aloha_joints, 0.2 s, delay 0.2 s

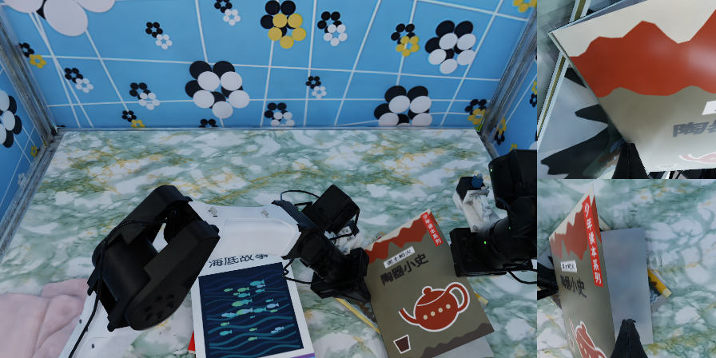R joints -3 68 52 -56 -2 -6, 253 -311 138, 33 2 -94, 5 -100 -1, 0. L joints -51 132 94 -22 35 -46, 254 -169 25, -21 -66 -72, -17 -71 69, 2. Camera -101 12 716, 68 -1 -73, -1 -100 0
[-0.895, 2.309, 1.636, -0.385, 0.602, -0.806, 0.03, -0.050, 1.179, 0.916, -0.972, -0.038, -0.103, 0.00]

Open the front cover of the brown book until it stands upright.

[-0.860, 2.229, 1.595, -0.441, 0.621, -0.760, 0.03, 0.116, 1.197, 0.984, -1.094, -0.248, 0.112, 0.00]
